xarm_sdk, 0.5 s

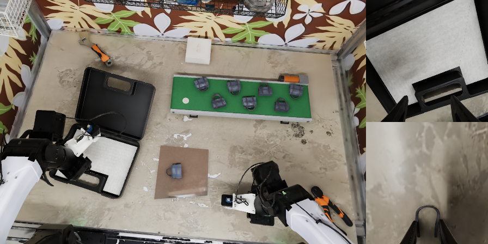R 144 -214 14, -1 14 -99, 100 -3 -1, 29. L 224 298 91, 15 -11 -98, -57 -82 1, 55. Camera 62 -3 875, 37 2 -93, 8 -100 1
right.set_servo_cartesian([144.2, -214.1, 13.9, -179.4, -8.2, 87.9])
right.set_gripper_position(255)
left.set_servo_cartesian([224.0, 297.6, 90.7, 179.6, -10.7, -34.4])
left.set_gripper_position(490)

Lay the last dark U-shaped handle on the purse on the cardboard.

right.set_servo_cartesian([146.6, -209.6, 39.3, -179.4, -7.6, 87.5])
right.set_gripper_position(169)
left.set_servo_cartesian([224.2, 297.6, 90.5, 179.6, -10.7, -34.4])
left.set_gripper_position(481)
